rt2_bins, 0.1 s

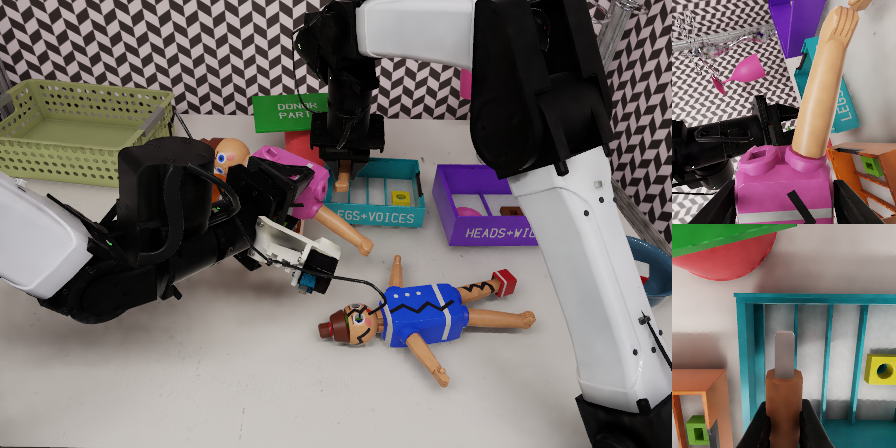R 451 -73 67, 24 -1 -97, -6 -100 0, 19. L 293 -5 137, 75 -62 -22, -5 27 -96, 60. Camera -157 -24 480, 76 -5 -65, -4 -100 3

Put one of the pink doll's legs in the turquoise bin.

0 128 128 128 127 128 127 255 128 128 128 128 128 128 202
